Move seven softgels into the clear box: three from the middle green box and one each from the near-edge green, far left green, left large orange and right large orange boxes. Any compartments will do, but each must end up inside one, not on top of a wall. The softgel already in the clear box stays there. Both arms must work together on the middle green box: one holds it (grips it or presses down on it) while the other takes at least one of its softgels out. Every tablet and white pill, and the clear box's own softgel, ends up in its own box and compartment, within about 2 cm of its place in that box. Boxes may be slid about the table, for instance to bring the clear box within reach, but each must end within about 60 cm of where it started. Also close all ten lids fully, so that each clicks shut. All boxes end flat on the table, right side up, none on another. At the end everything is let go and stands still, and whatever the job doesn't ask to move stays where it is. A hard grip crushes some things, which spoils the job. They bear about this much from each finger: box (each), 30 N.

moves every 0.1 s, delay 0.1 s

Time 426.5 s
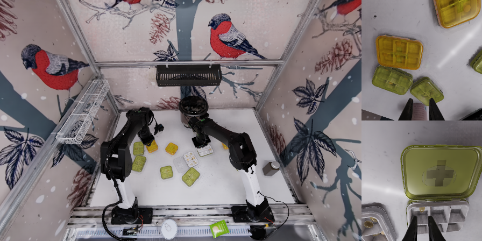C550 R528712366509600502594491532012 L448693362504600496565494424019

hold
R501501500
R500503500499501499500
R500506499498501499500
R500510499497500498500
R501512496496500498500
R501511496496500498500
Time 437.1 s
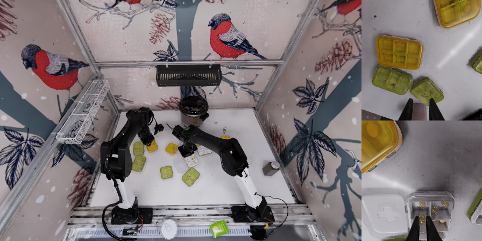C550 R507713351504600498590497543007 L448693362504600496565494424019

R500504500499499499506
R501503500499499499506
R501501500500499499505
hold
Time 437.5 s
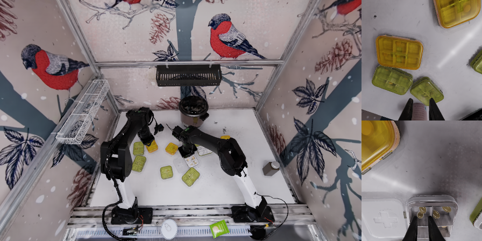C550 R507715351504600497590497543012 L448693362504600496565494424019

hold
hold
hold
hold
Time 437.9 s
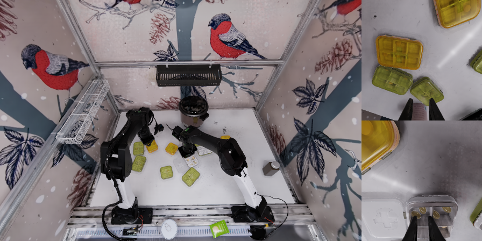C550 R507715351504600497590497543012 L448693362504600496565494424019

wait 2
R499493501501500501500
R498488501502500502500
R497478502503500504500
R496468503505500505500
R493465497505498505500
R490465491505497505500
R480471472504492504507
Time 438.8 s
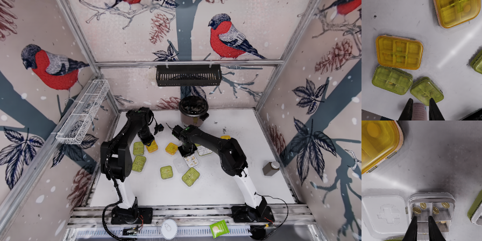C550 R506711350503600499590498544012 L448693362504600496565494424019

R473478457502488503507
R470484447502486502500
R473489445501486502500
R482496460501491502500
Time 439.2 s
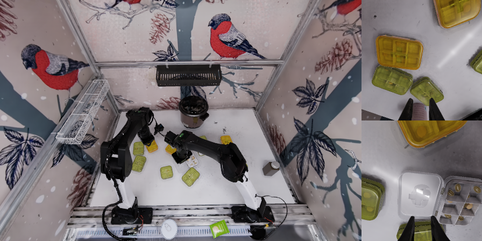C550 R496708334503600500581498559019 L448693362504600496565494424019

R487502475502495503500
R492505491502499504500
R495505500502501504500
R496500504502502505500
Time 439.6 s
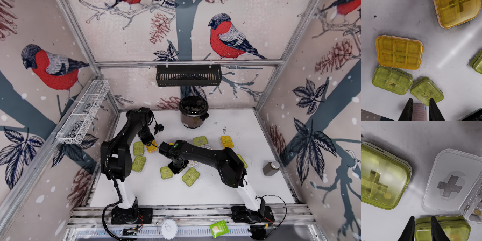C550 R493712326504600499577497564019 L448693362504600496565494424019

R497497504502502504500
R498496503502502504500
R499494503502502503500
R500494503502502503500
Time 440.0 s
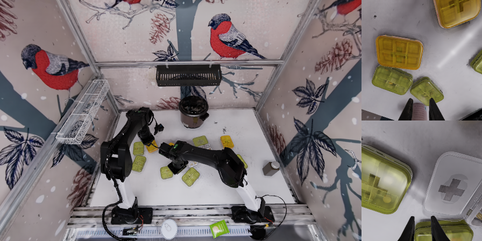C550 R493713327503600500577498564019 L448693362504600496565494424019

R499493503501502503500
R500493503501502503500
R498492502501502503500
R499493501
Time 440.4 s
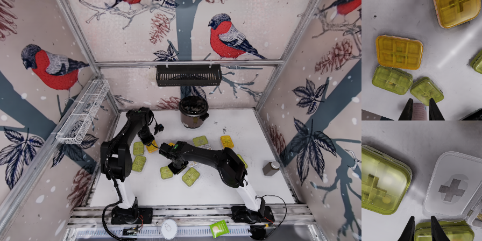C550 R493712327502600500577498564019 L448693362504600496565494424019

R499497501
hold
R501502500
R501502500
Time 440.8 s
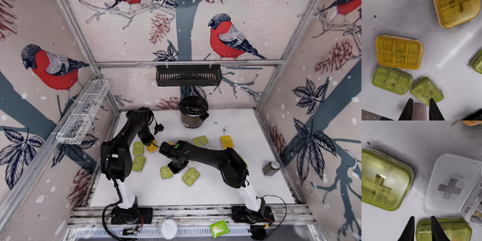C550 R493711327500600501578499563019 L448693362504600496565494424019

R501502500
R501502500
R501502500
R501502500
R501502499
R501502499
R501502499
R501505500
R501507500500500498500
R502512500499501497500
R502517501498501496500
R501521501498501496500
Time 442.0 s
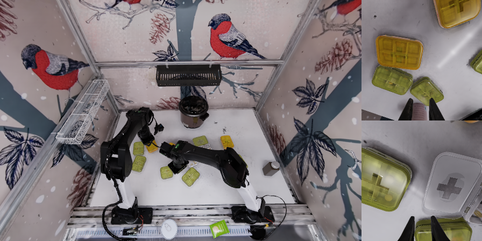C550 R493711327501600501578499563019 L448693362504600496565494424019

R501524501497500495500
R499520501498500496500
R498515501499500497500
R496509502
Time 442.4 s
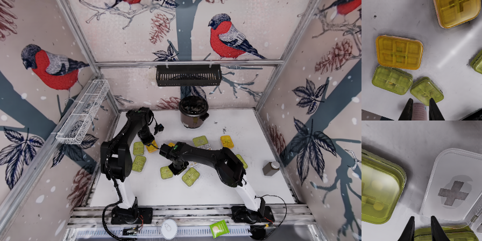C550 R494717327506600498578497562019 L448693362504600496565494424019

R495505502
R495505502
R496505502
R496505502
R497505502
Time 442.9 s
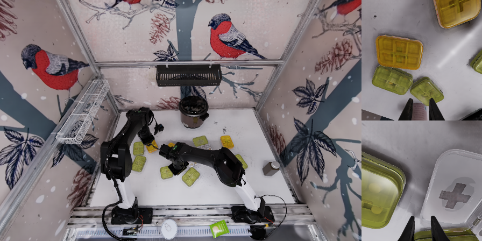C550 R493718327506600498578497562019 L448693362504600496565494424019

R498503501
hold
hold
hold
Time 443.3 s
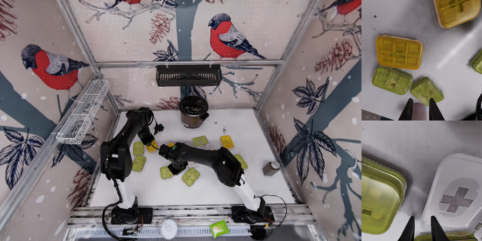C550 R493718327506600498578497562019 L448693362504600496565494424019

hold
R501501501500500500486
R501501501500500500486
R501501500500500500495
hold
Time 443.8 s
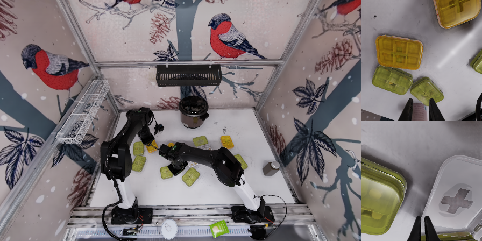C550 R493718327505600498578497562004 L448693362504600496565494424019

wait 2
R500495500500500501500
R498489500501500502500
R496484500501500504500
R494478500502499505500
R494476499499499508500
R493475497497498510500
R493469494493498516500
R494465493489497520500
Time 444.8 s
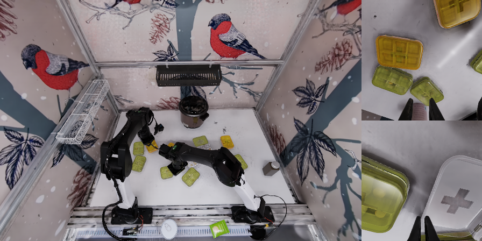C550 R492717327501600496578501562004 L448693362504600496565494424019

R495461493486497526500
R494459493484497530500
R495461493484497532500
R493461494485497534500
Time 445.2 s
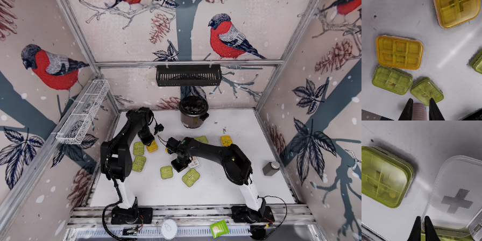C550 R495710327481596481577527558004 L448693362504600496565494424019

R493462495486496536500
R492462496487496537500
R494461498488496538500
R494461499489497538500
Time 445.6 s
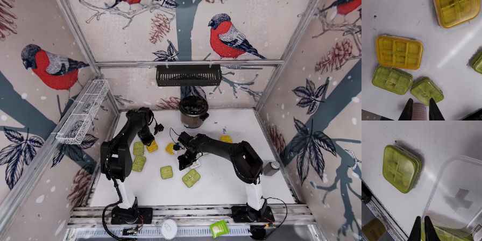C550 R498706328455583468567555550004 L448693362504600496565494424019

R497463500490497537500
R499467502491497536500
R500472502493497531500
R500477504496498526500
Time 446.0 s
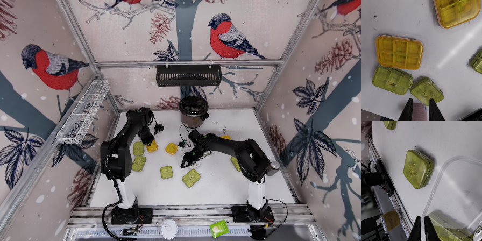C550 R501702331434564460550577540004 L448693362504600496565494424019

R499484503499498519500
R499490501501498514500
R498494500502498510500
R498496499501498507500
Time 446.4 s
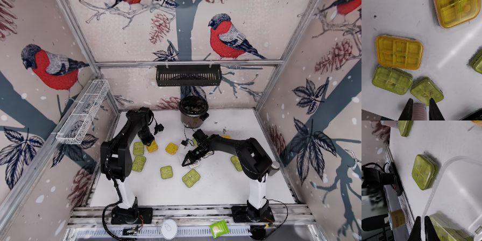C550 R502702332427555460541582538004 L448693362504600496565494424019

R498496499501498506500
R498495498500498505500
R499495497500498505500
R499495497500498505500
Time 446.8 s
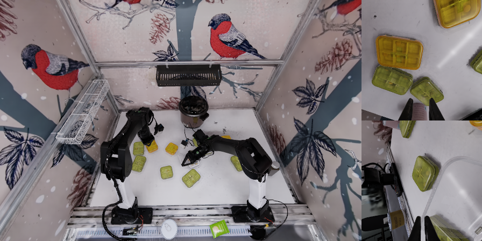C550 R502702332426555461541583539004 L448693362504600496565494424019

R499495497500498505500
R499495497500498504500
R499495497499498504500
R499496498500499503500
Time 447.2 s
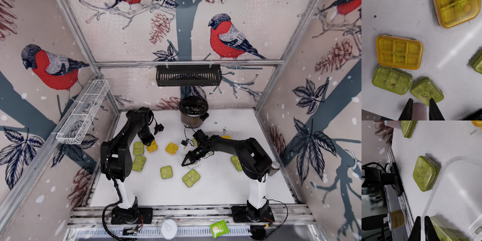C550 R502702332426554460538583540004 L448693362504600496565494424019

R500497498
R500498499
R500497500
R500497501
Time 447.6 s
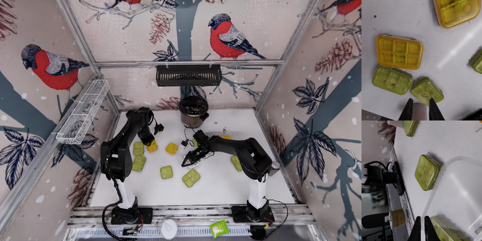C550 R502702331425552459537584539004 L448693362504600496565494424019

R500497501
R500497501
R500497501
R500497501
R500497501
R500497501
R500497501500500500510
R500498501500500500510
R499498501500500500506
